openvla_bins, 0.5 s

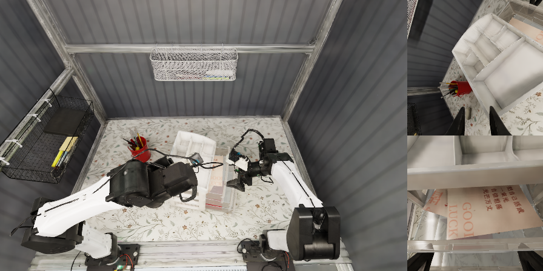R 106 159 789, -81 26 53, 21 -71 67, 96. L -100 100 612, 8 -20 98, 51 85 14, 30. Camera 886, -1 -63 -77

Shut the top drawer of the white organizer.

91 126 132 128 126 125 255 91 118 141 123 119 88 80
